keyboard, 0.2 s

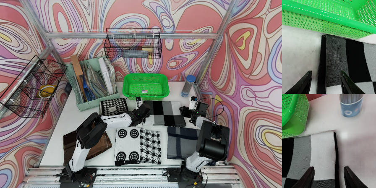R 310 817 516, -20 63 75, 95 32 -1, 48. L 14 824 519, 19 64 75, 96 -29 0, 49. Camera 888, -1 78 63, 100 1 0

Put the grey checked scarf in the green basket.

R> a1 f25 s3 x1 L> d5 f24 s4 x1
